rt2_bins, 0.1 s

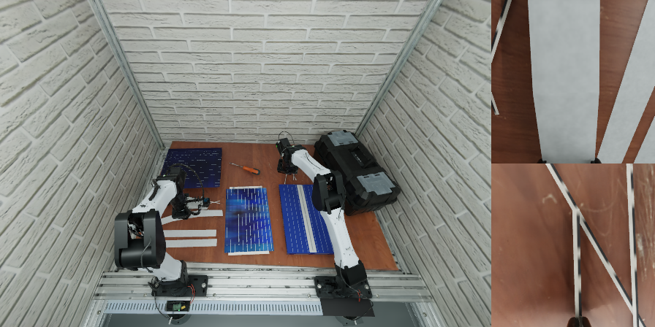R 532 -163 24, 30 -14 -94, -26 -96 6, 3. L 256 324 75, 0 0 -100, -98 -19 0, 28. Camera -122 63 878, 64 0 -77, 1 -100 0

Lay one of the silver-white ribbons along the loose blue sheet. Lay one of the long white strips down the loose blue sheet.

0 120 134 132 128 128 136 255 130 109 129 128 127 150 188
